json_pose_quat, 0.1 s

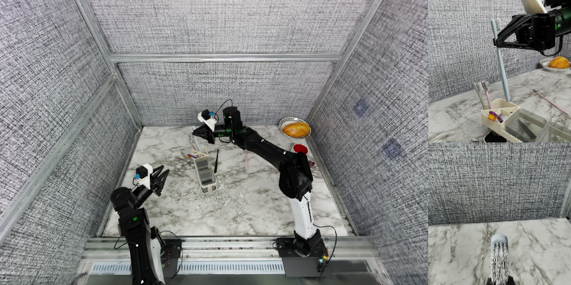R 411 145 287, 9 98 -18, 100 -9 0, 6. L 239 266 248, 82 -57 4, -57 -82 -2, 29. Camera -127 57 853, 65 0 -76, -1 -100 -1
{"right": {"position": [0.411, 0.145, 0.287], "rotation": [0.432, -0.568, -0.518, -0.471], "gripper": 0.006}, "left": {"position": [0.239, 0.266, 0.248], "rotation": [0.208, 0.661, -0.211, 0.690], "gripper": 0.029}}

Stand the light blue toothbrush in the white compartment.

{"right": {"position": [0.411, 0.158, 0.299], "rotation": [0.428, -0.546, -0.523, -0.496], "gripper": 0.000}, "left": {"rotation": [0.208, 0.661, -0.210, 0.690], "gripper": 0.030}}
